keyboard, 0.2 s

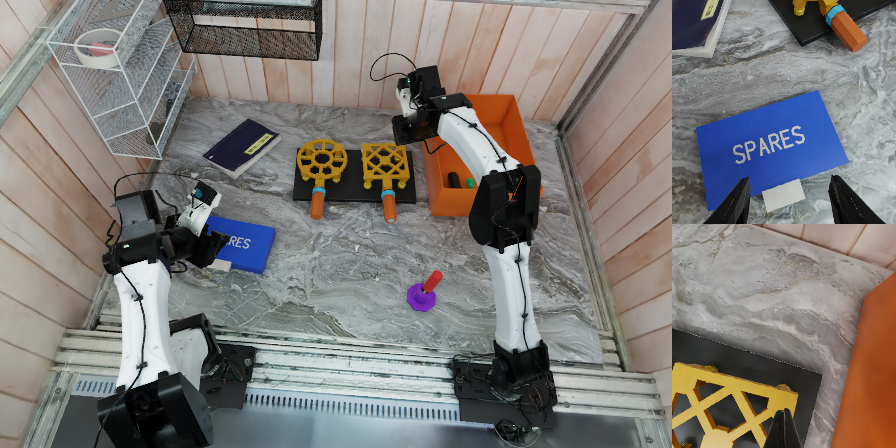R 182 774 742, -15 83 54, 96 0 27, 0. L -241 741 426, 35 71 62, 87 1 -50, 49. Camera 894, 1 85 52, 100 -1 0

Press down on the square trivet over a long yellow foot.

R> w1
